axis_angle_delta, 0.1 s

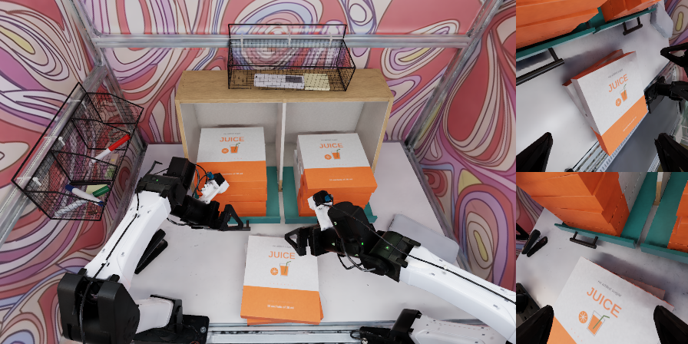R 216 -40 179, 45 61 -65, 45 -79 -42, 92. L 222 165 197, 9 -67 -74, -32 -72 62, 93. Camera -140 57 870, 63 4 -78, 6 -100 0

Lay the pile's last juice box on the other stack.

right position: -2.3 -2.0 -2.9; rotation: -0.45 -0.22 -0.87 5.4; gripper: 9.2
left position: -2.5 -2.0 -1.6; rotation: -0.87 0.32 -0.38 4.5; gripper: 9.2
